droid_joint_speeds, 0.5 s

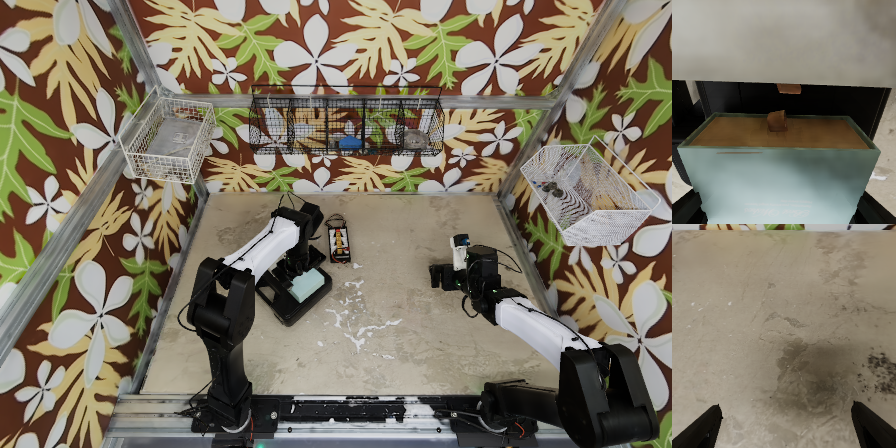R joints 7 73 34 0 0 3, 352 -253 100, 75 10 -66, 10 -99 -5, 94. L joints -24 108 89 -71 0 -68, 324 164 98, -2 1 -100, 69 -72 -2, 91. Camera -117 67 883, 63 0 -78, 0 -100 0

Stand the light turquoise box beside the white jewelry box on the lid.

[0.00, 0.00, 0.00, 0.00, 0.00, 0.00, 0.00, 0.00, 0.01, -0.06, 0.07, 0.00, 0.00, 0.00]
